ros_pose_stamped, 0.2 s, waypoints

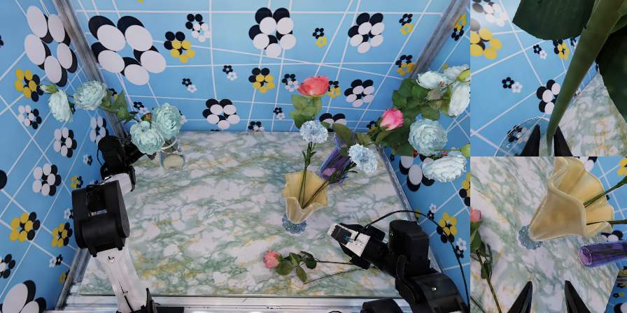R 200 -222 199, 72 42 -56, 70 -45 56, 33. L 531 312 251, 72 -69 7, -61 -69 -38, 14. Camera -114 67 888, 64 0 -77, 1 -100 0
right_pose: {position: {x: 0.1997, y: -0.2222, z: 0.1989}, orientation: {x: 0.712, y: 0.520, z: 0.469, w: 0.047}}
right_gripper: {position: 0.0333}
left_pose: {position: {x: 0.5310, y: 0.3116, z: 0.2508}, orientation: {x: 0.571, y: -0.371, z: 0.720, w: 0.132}}
left_gripper: {position: 0.0142}

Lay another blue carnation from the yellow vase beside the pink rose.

right_pose: {position: {x: 0.2316, y: -0.2135, z: 0.2586}, orientation: {x: 0.729, y: 0.371, z: 0.574, w: 0.035}}
right_gripper: {position: 0.0336}
left_pose: {position: {x: 0.5327, y: 0.3117, z: 0.2543}, orientation: {x: 0.566, y: -0.375, z: 0.723, w: 0.127}}
left_gripper: {position: 0.0000}
